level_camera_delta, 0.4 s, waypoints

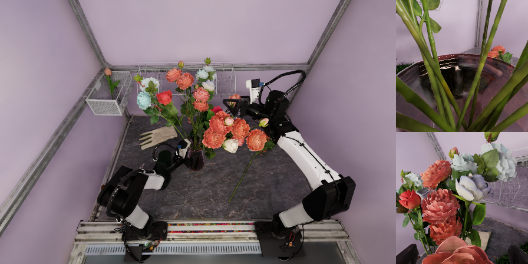R 136 454 543, -80 3 60, 55 43 72, 89. L -20 708 466, 75 6 66, 66 -1 -75, 66. Camera 880, 0 78 63, 100 0 0

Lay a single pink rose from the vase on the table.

R500498504501501501482 L499500501501500500498
